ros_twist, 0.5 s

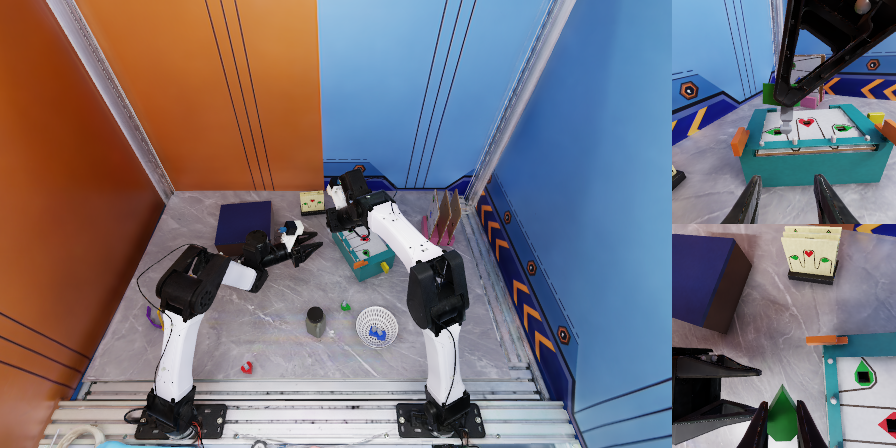R 477 -51 172, 44 43 -79, 43 -87 -24, 19. L 458 2 115, 43 -90 -2, -90 -43 -6, 37. Camera -134 -58 879, 65 0 -76, 0 -100 0

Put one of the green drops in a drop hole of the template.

right_twist: {linear: {x: 0.000, y: 0.000, z: 0.000}, angular: {x: 0.00, y: 0.00, z: 0.00}}
right_gripper: {position: 0.010}
left_twist: {linear: {x: 0.001, y: 0.000, z: 0.004}, angular: {x: 0.00, y: -0.01, z: 0.01}}
left_gripper: {position: 0.038}
